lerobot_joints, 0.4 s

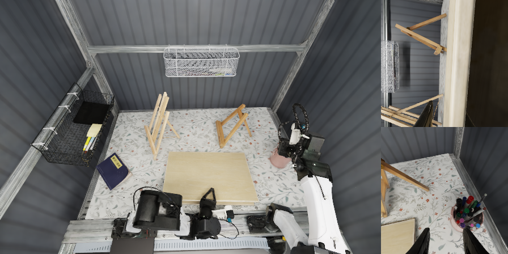R joints -18 48 51 -37 -1 -1, 275 -384 253, 78 -22 -58, -28 -96 0, 41. L joints -95 115 33 55 -72 60, 129 -49 69, 92 -37 -15, -18 -3 -98, 24. Camera -130 55 876, 64 -1 -77, -3 -100 -1
{"right_j1.pos": -18.5, "right_j2.pos": 48.3, "right_j3.pos": 50.8, "right_j4.pos": -36.5, "right_j5.pos": -1.0, "right_j6.pos": -0.9, "right_grip.pos": 45, "left_j1.pos": -94.9, "left_j2.pos": 114.8, "left_j3.pos": 33.5, "left_j4.pos": 55.2, "left_j5.pos": -71.6, "left_j6.pos": 60.1, "left_grip.pos": 26}

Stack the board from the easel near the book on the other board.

{"right_j1.pos": -18.5, "right_j2.pos": 48.3, "right_j3.pos": 50.8, "right_j4.pos": -36.5, "right_j5.pos": -1.0, "right_j6.pos": -0.9, "right_grip.pos": 44, "left_j1.pos": -90.7, "left_j2.pos": 101.2, "left_j3.pos": 40.5, "left_j4.pos": 9.7, "left_j5.pos": -53.6, "left_j6.pos": 33.3, "left_grip.pos": 62}
